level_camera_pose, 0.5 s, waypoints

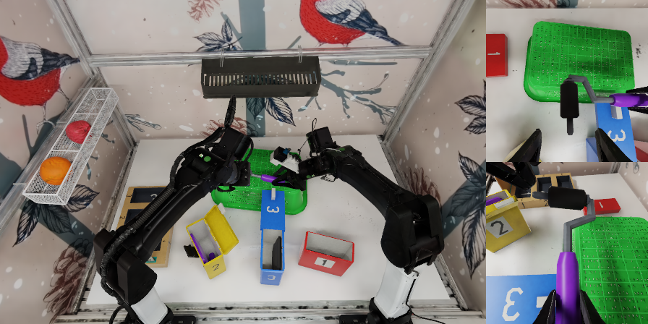R 87 700 496, -81 58 9, 12 1 99, 21. L -36 640 473, 15 82 55, 99 -11 -11, 51. Camera 894, -2 78 63, 100 3 0
R522675374419558509512501599021 L491660368515582555599489489051

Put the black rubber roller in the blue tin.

R522675374419558509512501599000 L493669375517582555599488488052
